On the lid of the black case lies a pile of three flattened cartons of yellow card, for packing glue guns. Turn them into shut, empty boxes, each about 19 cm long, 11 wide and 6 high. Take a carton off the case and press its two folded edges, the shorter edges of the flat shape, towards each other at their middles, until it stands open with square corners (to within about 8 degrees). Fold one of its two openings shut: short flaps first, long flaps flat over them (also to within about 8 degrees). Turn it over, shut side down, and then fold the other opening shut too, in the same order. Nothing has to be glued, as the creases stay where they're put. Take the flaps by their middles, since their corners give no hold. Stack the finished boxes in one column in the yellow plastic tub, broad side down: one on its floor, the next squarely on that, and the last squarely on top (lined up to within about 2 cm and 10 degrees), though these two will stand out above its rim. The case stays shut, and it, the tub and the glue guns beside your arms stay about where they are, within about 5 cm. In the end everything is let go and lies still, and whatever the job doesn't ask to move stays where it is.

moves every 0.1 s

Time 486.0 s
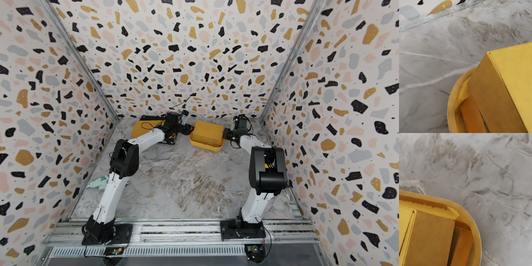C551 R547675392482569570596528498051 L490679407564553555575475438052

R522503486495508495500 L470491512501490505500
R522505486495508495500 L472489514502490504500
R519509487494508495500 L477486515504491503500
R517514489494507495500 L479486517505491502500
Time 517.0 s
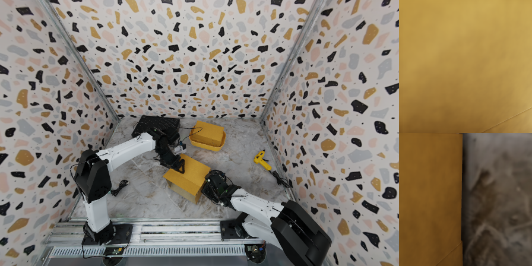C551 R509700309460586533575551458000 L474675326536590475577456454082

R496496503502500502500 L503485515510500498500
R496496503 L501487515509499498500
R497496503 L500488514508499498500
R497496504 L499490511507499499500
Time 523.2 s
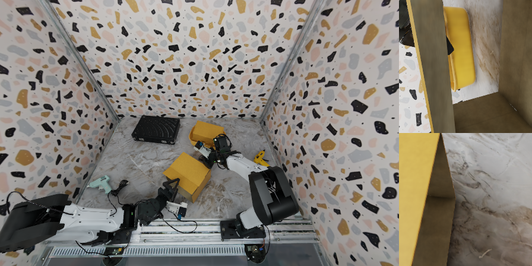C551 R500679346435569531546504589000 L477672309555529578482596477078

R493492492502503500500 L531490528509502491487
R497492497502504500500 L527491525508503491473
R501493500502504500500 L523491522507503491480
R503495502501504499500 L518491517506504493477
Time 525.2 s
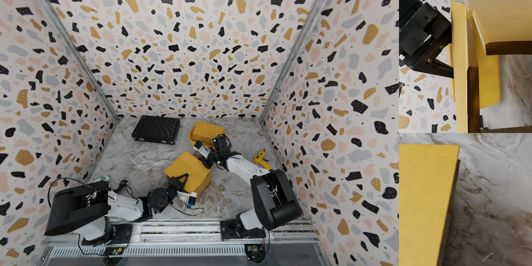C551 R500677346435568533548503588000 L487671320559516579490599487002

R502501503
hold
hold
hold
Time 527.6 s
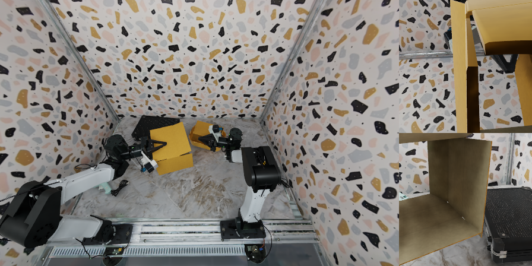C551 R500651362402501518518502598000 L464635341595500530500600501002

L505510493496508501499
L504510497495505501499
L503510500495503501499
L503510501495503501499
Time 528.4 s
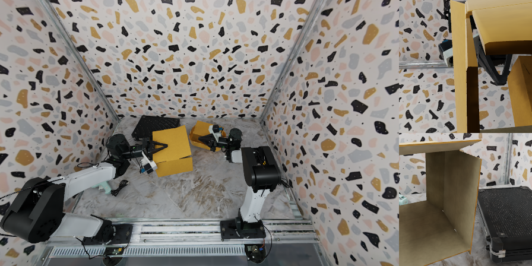C551 R500651362402501520520502598000 L465637340597501523499600498002

hold
hold
hold
hold
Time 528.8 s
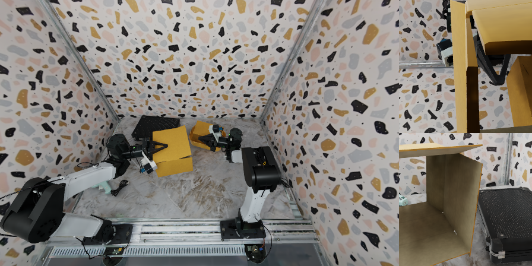C551 R500651362402501520520502598000 L465637340597502523499600497002

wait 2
R494500507
R489499514
R477497529
R470496544
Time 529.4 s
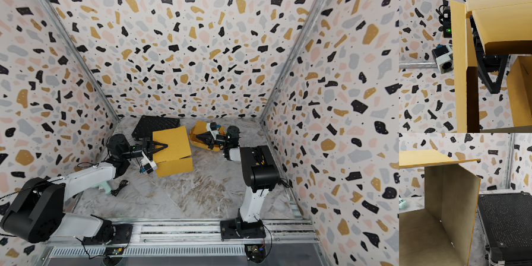C551 R495648366402500518518500598000 L465637340597502523499600497002

R464503547
R463508543496502500500
R464511527495502500500
R464511515496502499500
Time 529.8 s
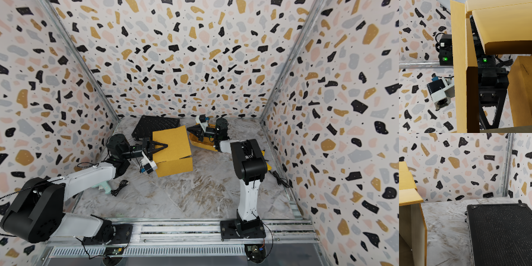C551 R482647375401500517517500599000 L465637340597502523499600497002

R472511499496503499500
R479509490498503499500
R491509481499503500500
R499505474
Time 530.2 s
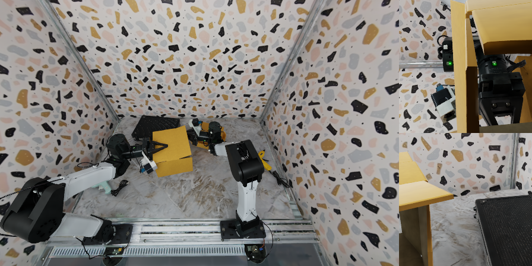C551 R476651371402503518518505598000 L465638340597502523499600497002

R494499472504501501500
R487495475506501502500
R481496482506501502500
R480499487505501501500
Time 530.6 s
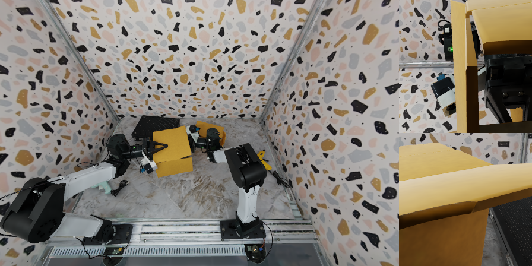C551 R472654362402503519519506598000 L464638340597502523499600496002

R491497494505501501500
R499496494504500501500
R516494490504498501500
R532491488504497501500
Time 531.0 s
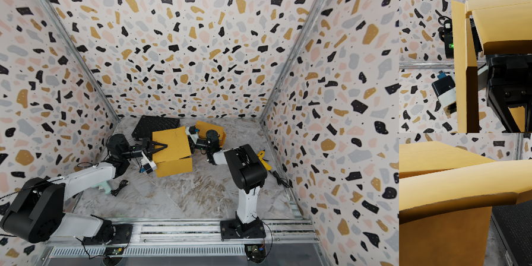C551 R473654360402504521521506597000 L464638340597502522499600496002

R542489481505497501500
R547487478506498501500
R540488461506497501500
R532491448506496501500
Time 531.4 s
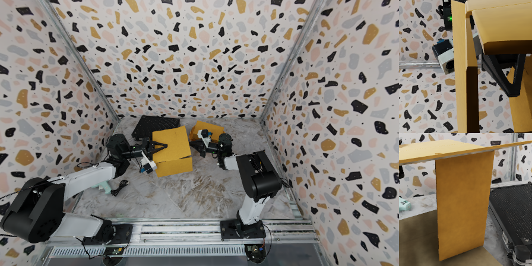C551 R487652355403503524524507597000 L464637340597502523499600497002

R527493439505495501500
R524493437506496501500
R520493439505496501500
R516494440505497501500
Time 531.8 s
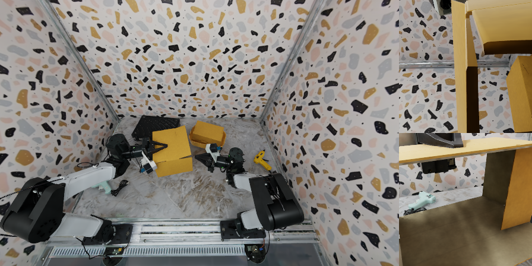C551 R496651331402502521521504598000 L464637340597502523499600497002

R506495449504497501500
R499498457
R488501473
R478504483496499500500
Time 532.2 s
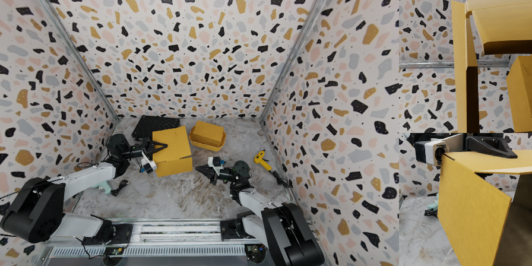C551 R496648316401499517517498599000 L464637340597502523499600497002

R474505503495501499500
R475506518496504499500
R480504535497505499500
R482498544500505500500
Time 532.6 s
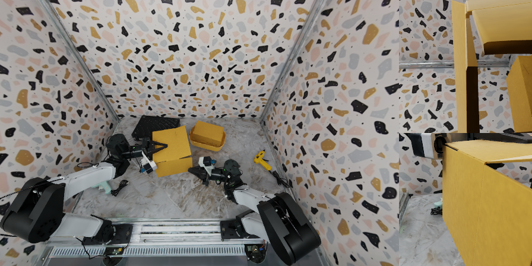C551 R488652318401503516517506598000 L464637340597502523499600497002

R480493544504504501500
R475490538506502502500
R474491527506501502500
R476491520505501502500
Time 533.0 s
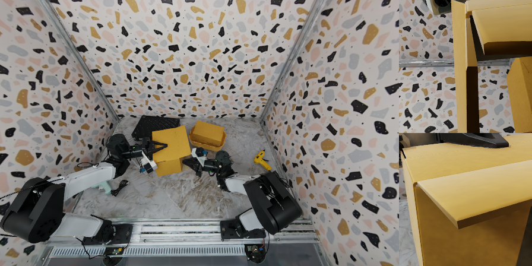C551 R480652328402504517518506598000 L464637340597502524499600497002

R490492516505502502500
R502493517505502502500
R521494524504502502500
R535494530504501501500
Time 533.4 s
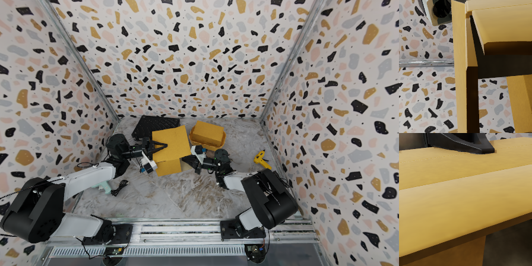C551 R480652331402503519520505598000 L464637340597502524499600497002

R538490538504499501500
R533488540504496501500
R520490534502494501500
R513494527500494500500
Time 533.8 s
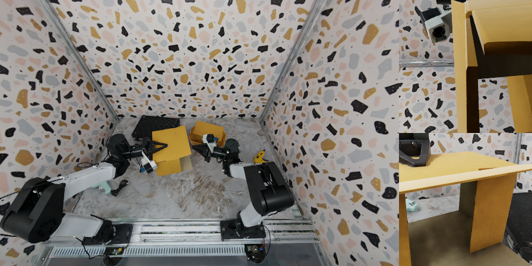C551 R493647347403500524524501597000 L464637340597502524499600497002

R505499514499495500500
R501501506498496500500
R500504503498497500500
R500505503498497500500
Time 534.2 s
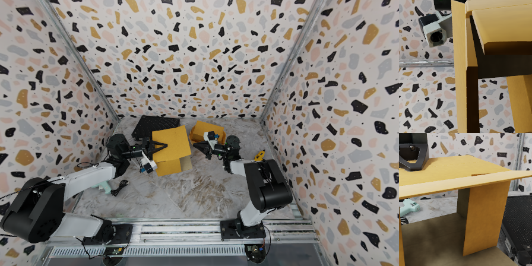C551 R493646348402500521521500598000 L464637340597502524499600497002

R501505504498498500500
R500504504
R501502504
R501499503
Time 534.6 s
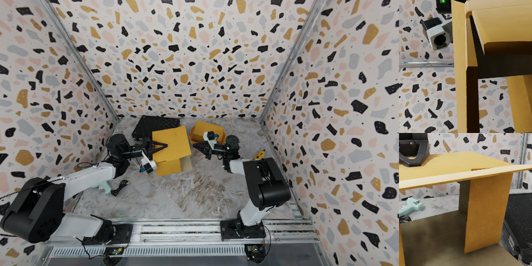C551 R493647348402501519519502598000 L464637340597502523499600497002

R501499502
hold
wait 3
R500490502
R500481502
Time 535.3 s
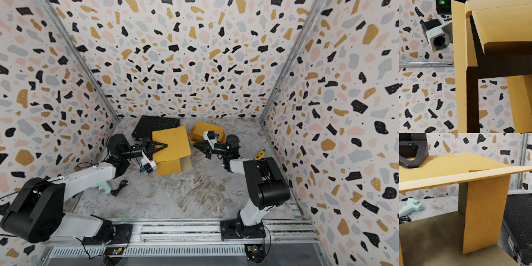C551 R493646349402501519519502598000 L464637340597502523499600497002

R498464503
R497450501
R492447499
R487455497
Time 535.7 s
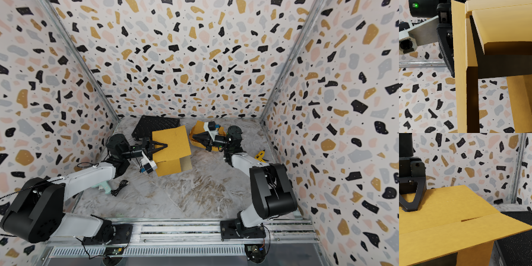C551 R492631351402499519519497598000 L464637340597502523499600497002

R478478494495500499500
R471494493493501499500
R472511494494502499500
R477519496497503499500
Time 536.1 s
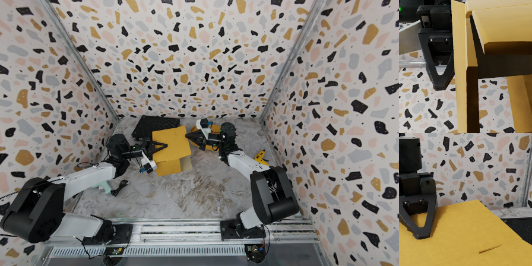C551 R485628349401500516516501599000 L464637340597502523499600497002

R484529499499504499500
R487542499499504499500
R481543497
R474536494
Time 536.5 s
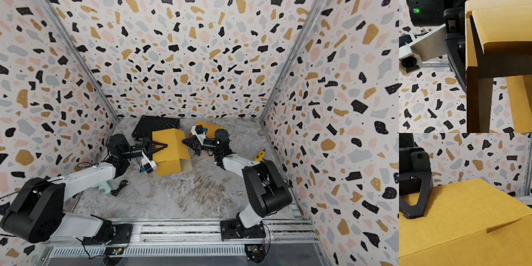C551 R479640348402502518518505598000 L464637340597502523499600497002

R476520493504502500500
R481511494504502501500
R499507497504502500500
R511507498503502500500
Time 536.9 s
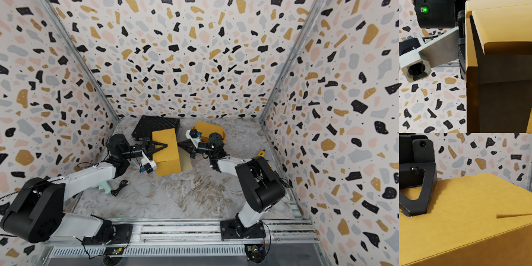C551 R474643347402501518518503598000 L464638340597502524499600497002

R529510500
R543512501
R545520500
R538527495502498500500
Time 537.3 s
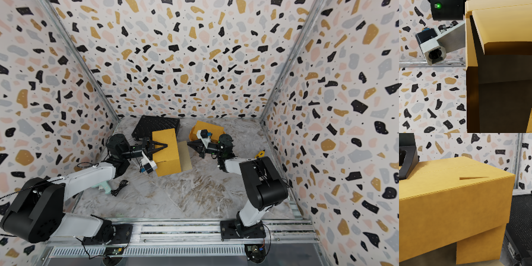C551 R488648351403501523523504597000 L464638340597502524499600497002

R524544492502496500500
R516556491502495500500
R505556490503496500500
R498549489505497500500
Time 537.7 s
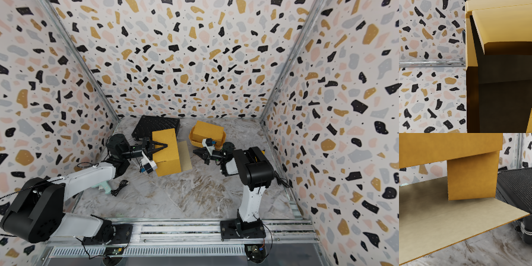C551 R493665350402503521521508597000 L464638340597502524499600497002

R489531489508498501500
R481520489508498501500
R474504488508499501500
R470492489506500501500
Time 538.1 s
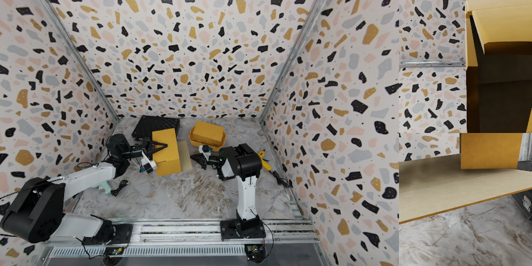C551 R488675348402502517518506598000 L464637340597502523499600497002

R477477493505502500500
R484466497504503500500
R488457499503504500500
R488457498502503500500
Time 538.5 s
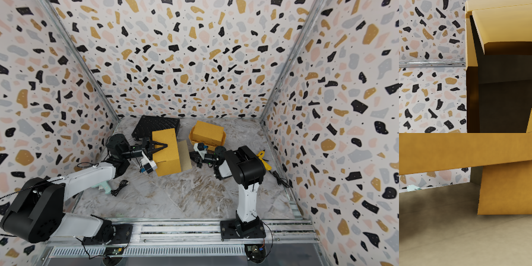C551 R482664345402500517517501598000 L464637340597501523499600498002

R481469496499502499500
R476475496498502498500
R479484497498502498500
R485490498499503499500
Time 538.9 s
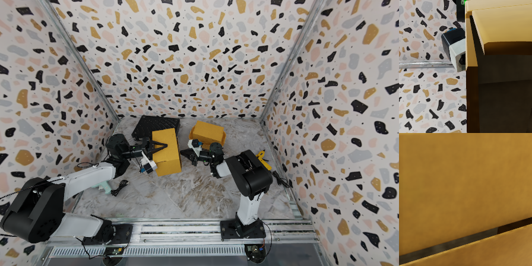C551 R475657344401501517517503599000 L464637340597501523499600498002

R493495500500503499500
R497495500501503499500
R498495500
R498493499
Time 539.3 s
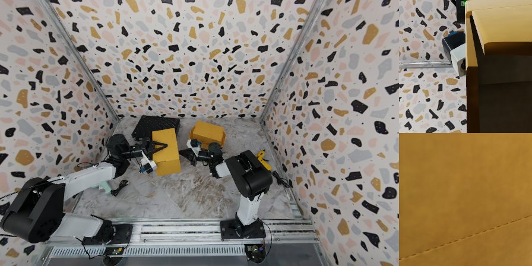C551 R474658344402502518518505598000 L464637340597501523499600498002

R498492498503501500500
R498491498504501500500
R498492498503501500500
R498494498
